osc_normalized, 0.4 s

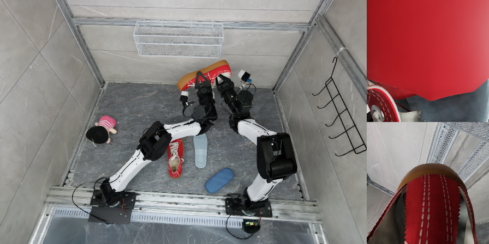R 481 -139 344, 82 51 27, 42 -21 -88, 8. L 484 -66 321, 89 28 37, -43 17 89, 86. Camera -174 -27 938, 56 3 -83, 6 -100 0

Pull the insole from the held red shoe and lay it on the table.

[0.010, 0.005, -0.013, -0.002, 0.023, 0.010, 0.62, 0.000, 0.000, 0.000, 0.000, 0.000, 0.000, 0.04]
